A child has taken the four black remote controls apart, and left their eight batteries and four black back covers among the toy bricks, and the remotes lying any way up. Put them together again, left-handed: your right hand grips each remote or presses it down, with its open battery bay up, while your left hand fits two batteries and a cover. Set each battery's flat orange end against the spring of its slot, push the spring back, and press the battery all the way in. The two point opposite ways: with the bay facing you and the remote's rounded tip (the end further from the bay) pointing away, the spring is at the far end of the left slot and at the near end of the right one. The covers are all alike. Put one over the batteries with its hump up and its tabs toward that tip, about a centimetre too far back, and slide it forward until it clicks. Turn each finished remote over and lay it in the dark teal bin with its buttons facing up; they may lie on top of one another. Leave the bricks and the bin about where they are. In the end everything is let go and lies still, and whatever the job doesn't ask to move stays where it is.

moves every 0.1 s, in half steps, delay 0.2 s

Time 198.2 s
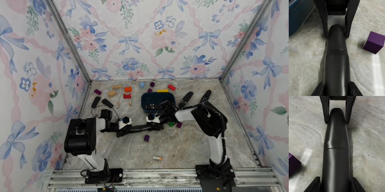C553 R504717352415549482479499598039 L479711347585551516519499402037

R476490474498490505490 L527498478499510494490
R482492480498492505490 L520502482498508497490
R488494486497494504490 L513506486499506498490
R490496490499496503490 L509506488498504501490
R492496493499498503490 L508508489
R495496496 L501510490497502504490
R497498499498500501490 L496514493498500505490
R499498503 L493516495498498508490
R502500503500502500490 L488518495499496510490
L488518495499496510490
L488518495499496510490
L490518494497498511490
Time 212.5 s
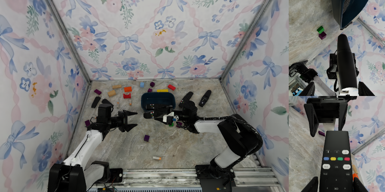C553 R517673354401508511503433574045 L485675347583541537500432574062

R553488514470506475490 L416522489475460537500
R553486514470506475490 L412522490475460537500
R554484511470504475490 L408522487476458539500
R556482510470504475490 L404522485474458540500
R557482507470504475490 L407518481477464536500
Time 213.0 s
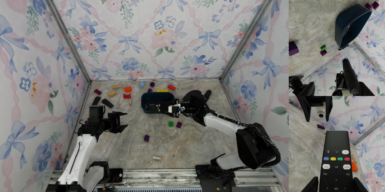C553 R526665361403521516500441580045 L470675346563559550493440580062

R557482503469504476490 L409514480478470531500
R558482502469504476490 L423510481484480520500
R558482505467504477490 L437506482489490513500
R560494517465506474490 L464506485492500507500
R559508529461508471490 L484504488493504504500
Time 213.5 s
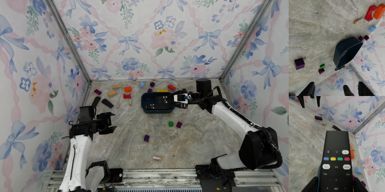C553 R536655368408533520499447585045 L454676344542572556485445582062

R546536541461510467490 L501502490497508502500
R529556548460512465490 L503500494496506500500
R517570550462514464490 L502500495
R501578547463514466490 L501500497
R488580544464512468490
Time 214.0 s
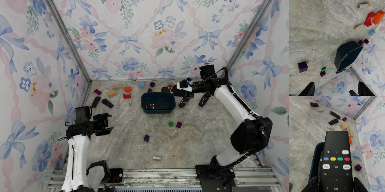C553 R543654380415548522499456590045 L452676343541573555487446583062

R476578539465512469490
R483564523469512476490
R484566520468512479490
R480566522469512481490
R468570534469512481490
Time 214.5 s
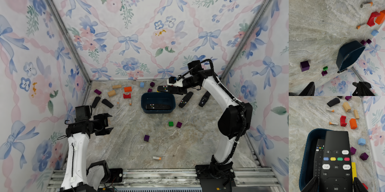C553 R539665392426564520498468595045 L452676342542574552487448584062

R476564518471508484490
R477568513472508486490
R477568513473508488490
R468570525475506489490
R473562513476504490490
